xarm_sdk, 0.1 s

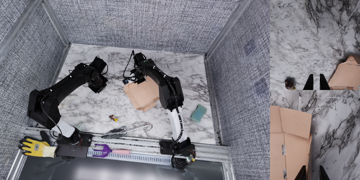R 420 -3 41, 8 38 -92, 75 59 30, 21. L 298 174 120, 16 -12 -98, 79 -58 20, 11. Camera -106 -50 915, 46 3 -89, 9 -100 2
right.set_servo_cartesian([419.7, -2.6, 40.6, 161.7, -14.0, 132.5])
right.set_gripper_position(188)
left.set_servo_cartesian([297.6, 173.8, 120.0, 168.5, 0.3, 53.8])
left.set_gripper_position(101)

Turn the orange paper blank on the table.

right.set_servo_cartesian([416.0, -4.3, 36.1, 162.1, -14.2, 132.0])
right.set_gripper_position(131)
left.set_servo_cartesian([297.5, 173.6, 120.0, 168.6, 0.3, 53.8])
left.set_gripper_position(95)
